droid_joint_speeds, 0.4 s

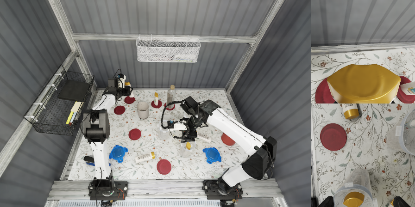R joints 36 90 86 -76 -15 -51, 219 -87 197, -4 32 -95, 100 -1 -5, 67. L joints 1 124 99 -9 23 -7, 604 242 158, 76 -40 -52, -26 -91 32, 41. Camera -125 66 893, 63 -2 -78, -1 -100 1

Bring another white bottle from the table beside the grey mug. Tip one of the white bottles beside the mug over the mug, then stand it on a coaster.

[-1.00, -0.14, -0.29, 0.23, 0.07, -0.29, 0.29, 0.01, 0.41, -0.37, 1.03, -0.11, 0.28, 0.70]
